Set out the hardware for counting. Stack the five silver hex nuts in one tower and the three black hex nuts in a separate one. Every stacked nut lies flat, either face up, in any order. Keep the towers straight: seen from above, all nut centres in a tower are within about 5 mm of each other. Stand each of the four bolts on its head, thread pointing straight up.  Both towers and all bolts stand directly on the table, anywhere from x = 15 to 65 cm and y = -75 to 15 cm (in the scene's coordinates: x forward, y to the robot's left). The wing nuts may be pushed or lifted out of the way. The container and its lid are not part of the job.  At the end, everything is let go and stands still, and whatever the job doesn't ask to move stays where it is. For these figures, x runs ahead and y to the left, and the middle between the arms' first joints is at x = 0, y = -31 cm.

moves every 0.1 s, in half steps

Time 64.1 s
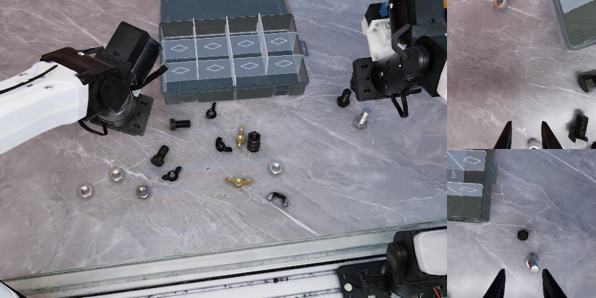C561 R567648364494585553599499514040 L458657352486590541595524479032

R496476516513500506500 L540520457457508506494
R496478512512500504500 L545522451457510506500
R495478509512500504500 L537522446455508508500
R495482507510500503500 L539520453457508508500
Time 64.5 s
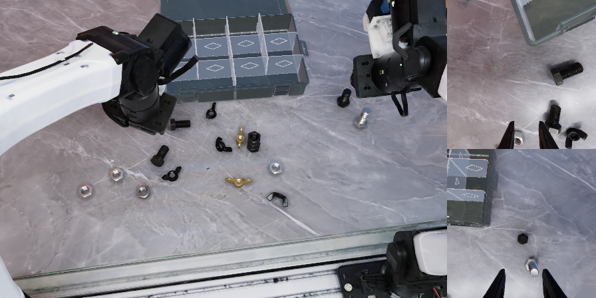C561 R567647365493583555599499513040 L467658350488595530593521471028

R497488506506500503500 L534524454459508509500
R497494504 L520526452460506509500
R498500500 L512524455464504509500
L506520458468504510500
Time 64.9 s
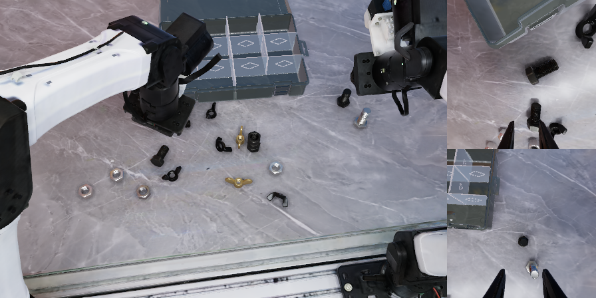C561 R566645366493581558599499513040 L475661349489598517592517464028

L499520462477502509500
L492522467481502510500
L490524470483500508500
L488528472485500508500
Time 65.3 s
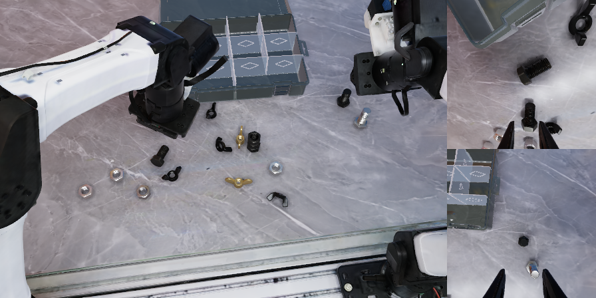C561 R566645366493581557599500513040 L476662348489598514591516462028

L488532472485500508500
L486530472485500508500
L486526472485500508500
L486524472485500508500
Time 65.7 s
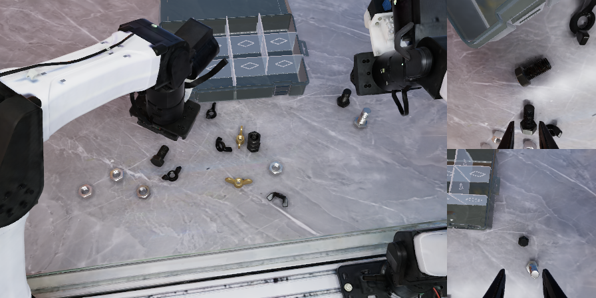C561 R566645366493581557599500513040 L476664348489598513591515462028

L486522472485500510500
L484520472487500510500
L484520472487500510500
L485516474487500508500
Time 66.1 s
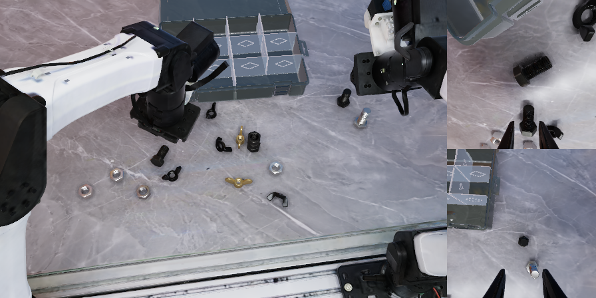C561 R566645366493581557599500513040 L476666347488599511591516461028

L488510480491500507500
L492504487494500503500
L495502491
L499498496
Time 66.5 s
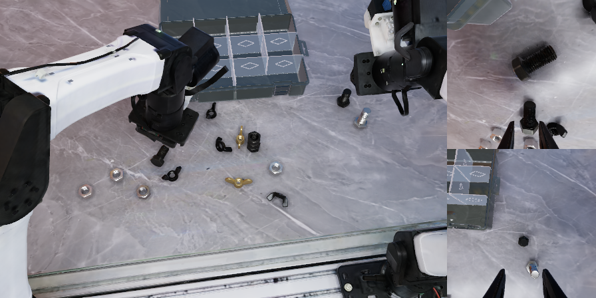C561 R566645366493581557599500513040 L475667345486599508591516461028

hold
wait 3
L500510502
L500520502
L502526502
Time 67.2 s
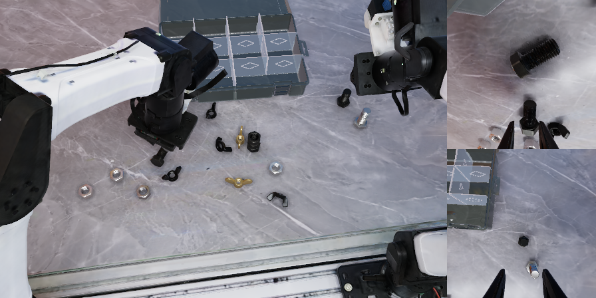C561 R566645366493581557599500513040 L474668343485599506590516461028

L505518509
L507518511504502499500
L507520511
L505524509
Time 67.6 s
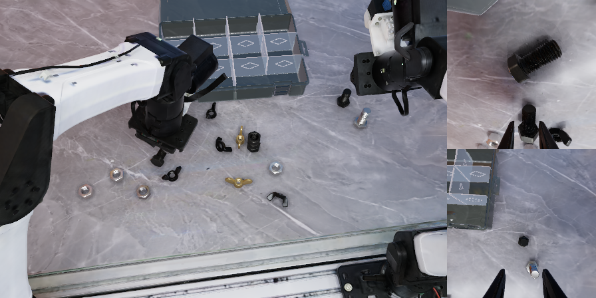C561 R566645366493581557599500513040 L474670343485599507590516461028

L505526507
L505526509
L505518509
L505512509
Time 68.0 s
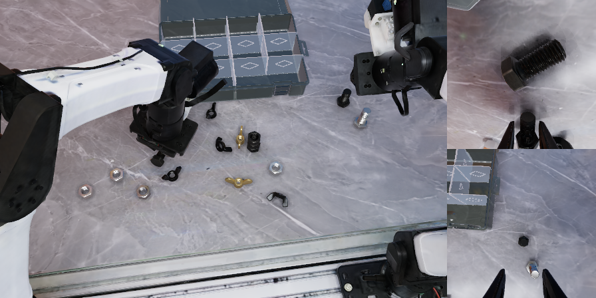C561 R566645366493581557599500513040 L474673343485599506590516460028

L505508509
L505506509
L503506506
L503506506
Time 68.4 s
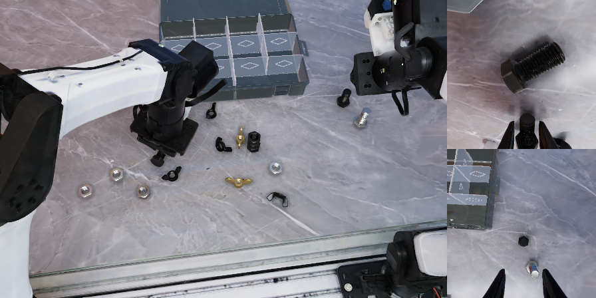C561 R566645366493581557599500513040 L474673344485599507590516461028

L503506506
L501504504
L500502502
hold
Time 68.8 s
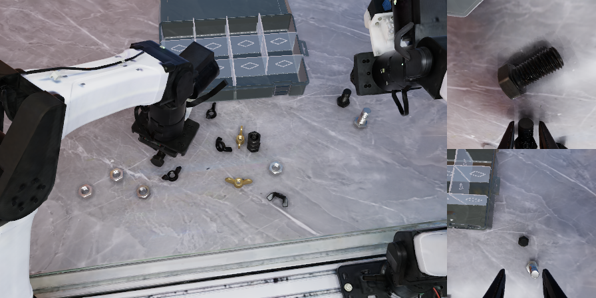C561 R566645366493582557599500513040 L475674344486599507590516460028

hold
hold
L498498502500502500495
L498498502500502500495
L498498502500502500492
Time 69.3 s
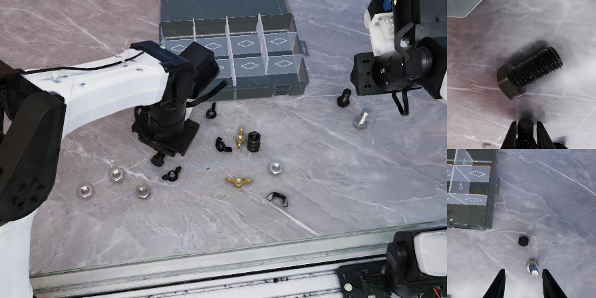C561 R566645366493582557599500513040 L475674344486599507590516460023

L498498502500500500492
L500500502500500500492
L500498502502500500492
L500500502502500500493
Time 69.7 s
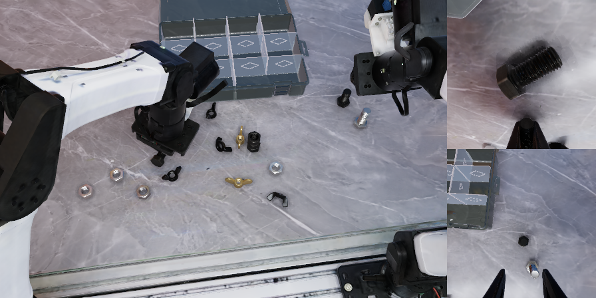C561 R566645366493582557599500513040 L475674344486599507590516459015

L500500502500500500495
L498500500500500500495
L498474500503498496506
L496450501503496492500
L487440506509492477500
